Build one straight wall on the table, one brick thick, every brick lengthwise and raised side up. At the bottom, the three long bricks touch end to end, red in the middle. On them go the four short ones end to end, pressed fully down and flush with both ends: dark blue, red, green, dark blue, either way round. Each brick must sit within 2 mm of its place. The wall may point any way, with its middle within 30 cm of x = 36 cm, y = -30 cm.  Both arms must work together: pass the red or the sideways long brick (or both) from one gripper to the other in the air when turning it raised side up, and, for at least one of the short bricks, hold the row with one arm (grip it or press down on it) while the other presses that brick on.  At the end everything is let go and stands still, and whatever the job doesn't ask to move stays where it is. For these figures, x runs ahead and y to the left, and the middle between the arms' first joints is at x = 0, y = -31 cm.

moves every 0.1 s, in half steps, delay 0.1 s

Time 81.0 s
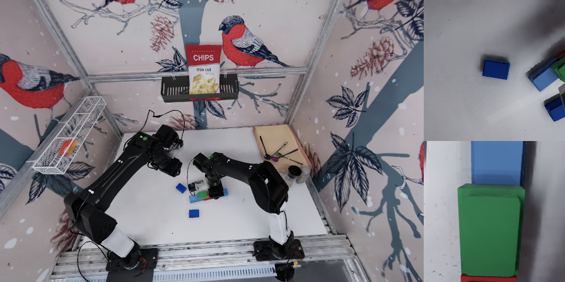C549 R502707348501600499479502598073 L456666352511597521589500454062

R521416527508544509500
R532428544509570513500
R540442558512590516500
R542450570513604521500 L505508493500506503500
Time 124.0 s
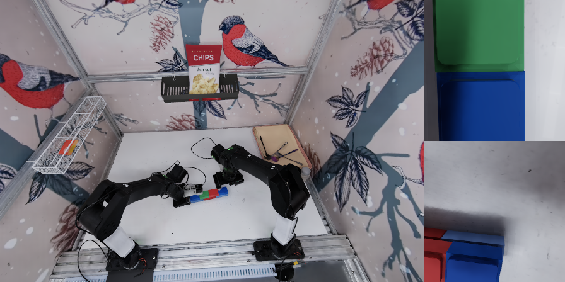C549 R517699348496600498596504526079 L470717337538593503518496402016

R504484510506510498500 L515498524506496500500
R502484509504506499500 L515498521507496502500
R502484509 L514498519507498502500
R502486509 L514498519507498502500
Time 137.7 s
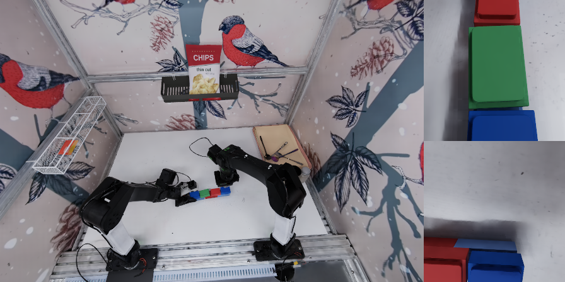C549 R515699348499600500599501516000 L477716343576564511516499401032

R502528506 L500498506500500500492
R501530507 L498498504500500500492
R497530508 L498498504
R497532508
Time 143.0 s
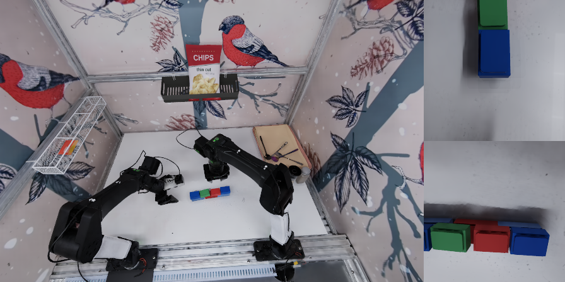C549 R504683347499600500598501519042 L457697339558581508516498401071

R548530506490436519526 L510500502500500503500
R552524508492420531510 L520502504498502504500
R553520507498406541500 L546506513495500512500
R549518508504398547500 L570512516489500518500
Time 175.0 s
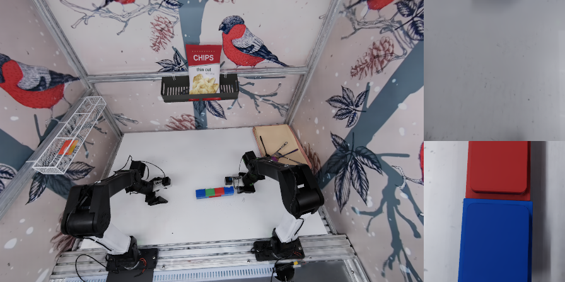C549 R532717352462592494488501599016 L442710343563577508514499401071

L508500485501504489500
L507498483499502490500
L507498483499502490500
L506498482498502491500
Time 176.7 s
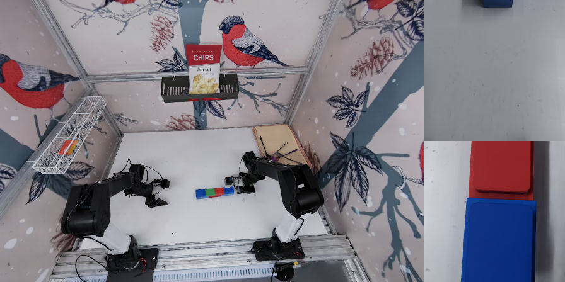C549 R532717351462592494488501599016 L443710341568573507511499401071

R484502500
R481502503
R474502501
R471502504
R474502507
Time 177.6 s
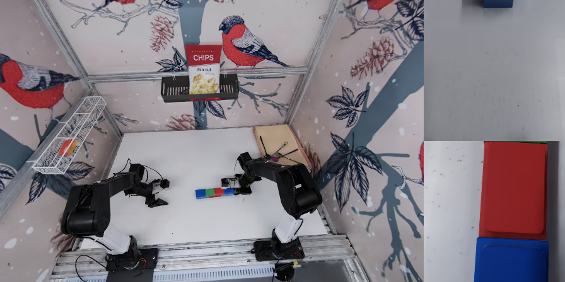C549 R527717349462592492486502599016 L443710341568573507511500401071

R483500514504504499500
R489500515504504499500
R492500515504504499500
R493500517504504499500
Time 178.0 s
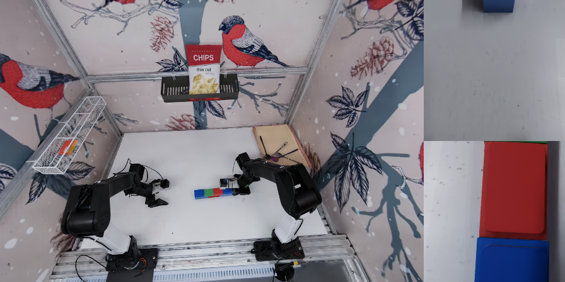C549 R526717349462592493486502599016 L443710341568573507511500401071

R493500517
R493500517
R493500514
R496500511
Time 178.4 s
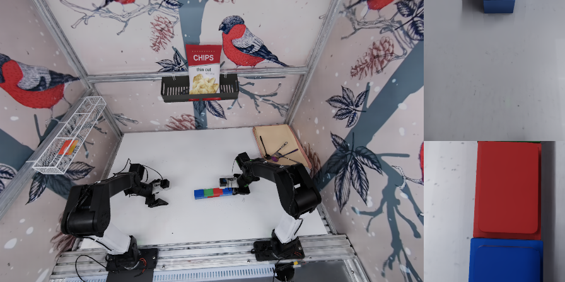C549 R526717350462592494487502599016 L443710341568573507511500401071

R497500505
R500500503
hold
hold
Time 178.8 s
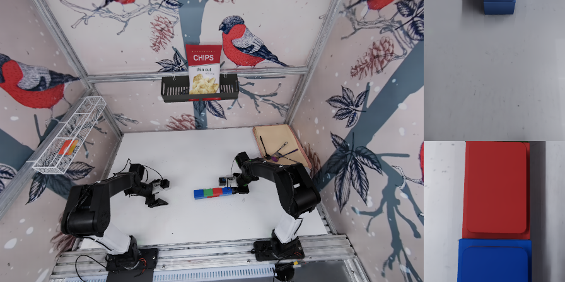C549 R525717351462592495488501599016 L443710341568573507511500401071

hold
R504500499500500500484
R508498501500500500484
R510488502496506498495
R510476505493512495500
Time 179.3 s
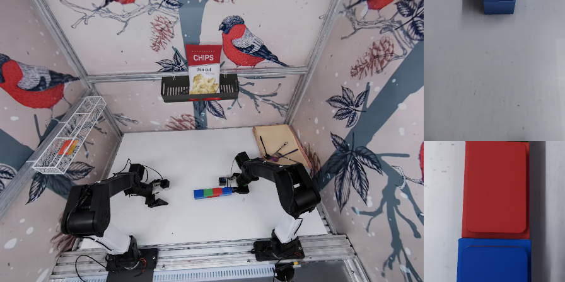C549 R525717351462592495488501599000 L443710341568573507511500401071

R497450508484528490500
R485432507477542486500
R464406504470562478500
R445396492464574473500
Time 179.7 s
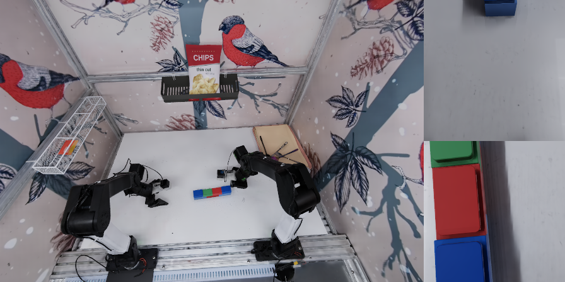C549 R524711355464593497498503600000 L443710341568573507511500401071

R439398481460584469500
R445406476457594466500
R453438467460598463500
R456464461465600462500
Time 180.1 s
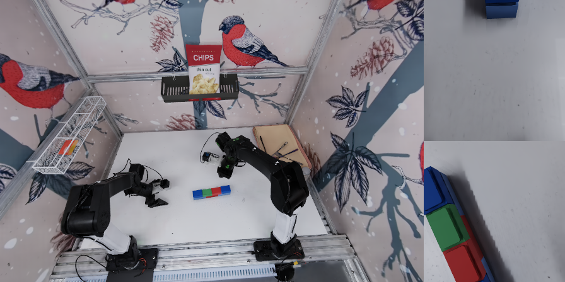C549 R507690358471596498536513592000 L443710341568573507511500401071

R455506454469602461500
R451532455476604463500
R445552458486606465500
R439558463495606467500
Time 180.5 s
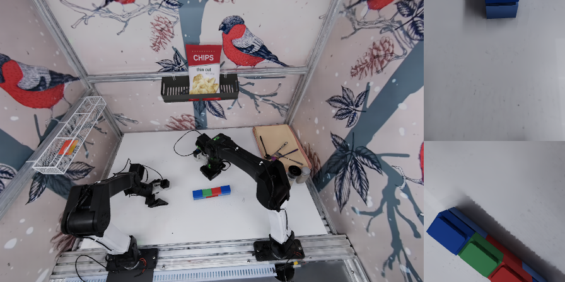C549 R497688353483598494570516570000 L443710341568573507511500401071

R442550473503598473500
R450542485509588479500
R469528498510570487500
R481518506511552491500
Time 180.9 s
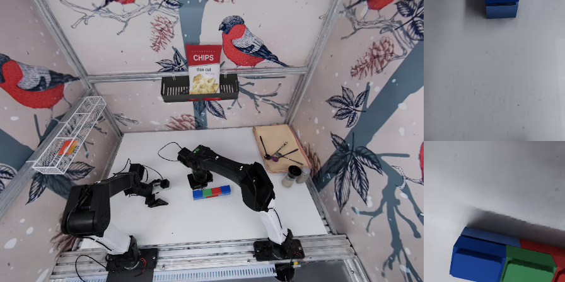C549 R484698344496600496595505530000 L443710341568573507511500401071

R494508511509534495500
R500504513507520496500
R502502511506510495500
R504502510505506496500
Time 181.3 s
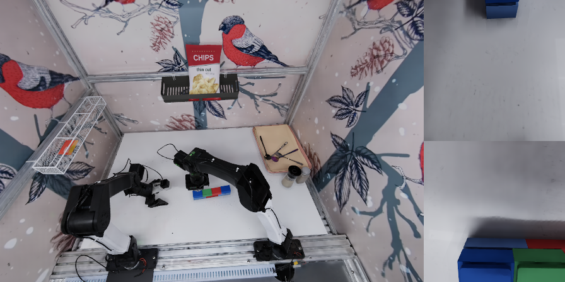C549 R482699344497600498599503513000 L443710341568573507511500401071

R505502509505502496500
R508504506503502495500
R507504505
R505504503
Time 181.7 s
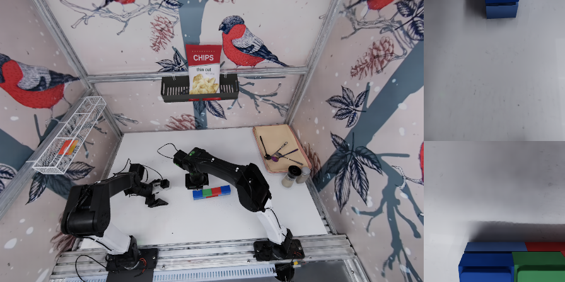C549 R482699345498600500599502511000 L443710341568573507511500401071

R504502502
hold
hold
hold
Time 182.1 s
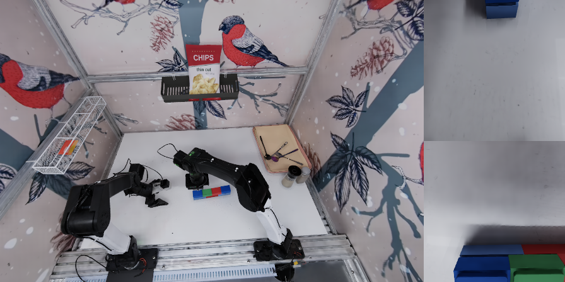C549 R482700345499600501599501511000 L443710341568573507511500401071

hold
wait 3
R495506497500496500500
R488512495500492500500
R485522495500492500500
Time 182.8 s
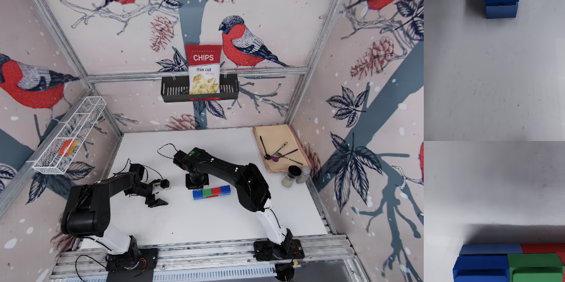C549 R483700345499600500599501511000 L443710341568573507511500401071

R485528495501492502500
R489530499501492502500
R493532501501494502500
R497536500
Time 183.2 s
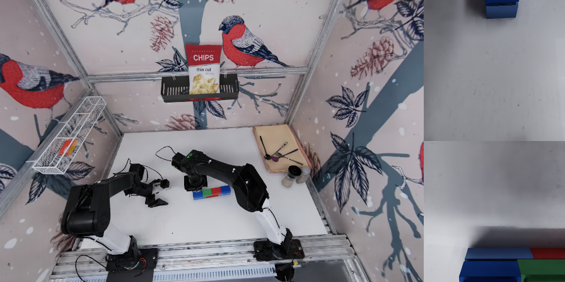C549 R481703344499600500599501513000 L443710341568573507511500401071

R500538497
R500558497
R502576499
R500592500
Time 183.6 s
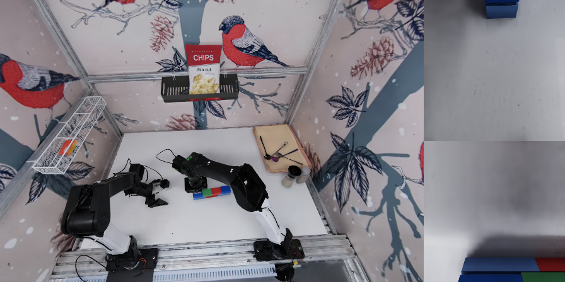C549 R481707344500600500599500513000 L443710341568573507511500401071

R502612499
R503628495497496497500
R503648495496496495500
R503646495493496492500
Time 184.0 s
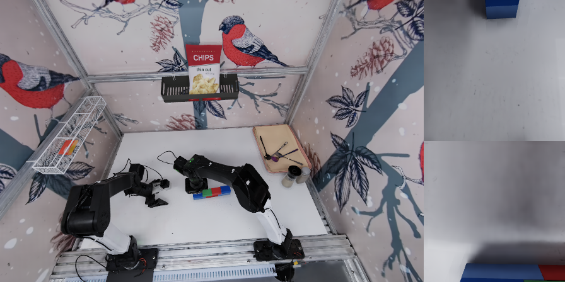C549 R480708345496600503599504513000 L443710341568573507511500401071

R500640497493496492500
R500636497493496492500
R500636497493496492500
R500636497493496492500
R500636497493496492500
R500636497493496492500
R500636497493496492500
R500636497493496492500
R500636497493496492500
R500628497493496492500
R500620497493496492500
R499596498493496492500
R500572497493496492500
R500538497492496491500
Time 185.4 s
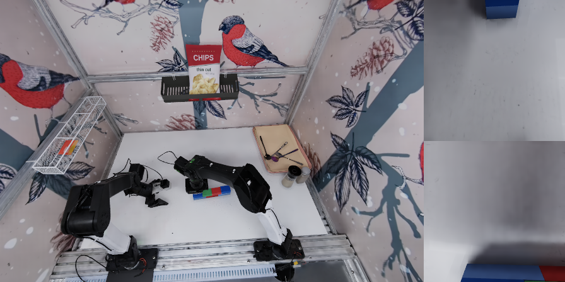C549 R480708345495600504599504513000 L443710341568573507511500401071

R502510496492496491500
R505480496493496492500
R508450493495496494500
R523436496496496498500 L501494502
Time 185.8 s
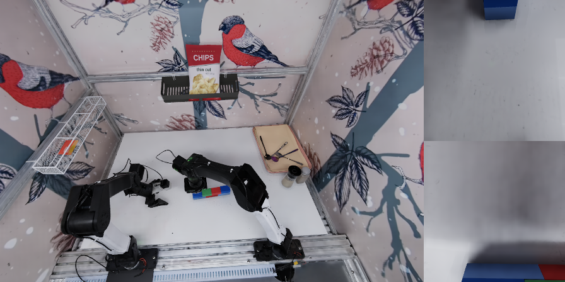C549 R480707345498600502599502513000 L443710341568573507511500401071

R541432499 L504486502
R579450503496496498500 L514470504
R604452511 L524456506498498501500
R635466516 L546450510
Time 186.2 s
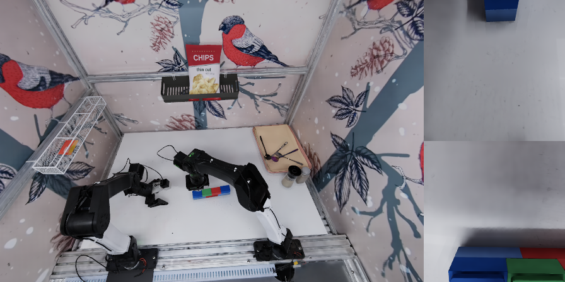C549 R485701345501600500599499514000 L443708341568573508511500401071

R642480518501494504500 L564450510497496500500
R624492515502492506500 L577474507496492498500
R600498514505490509500 L584496512497490497500
R563496512505488509500 L582524516499488493500
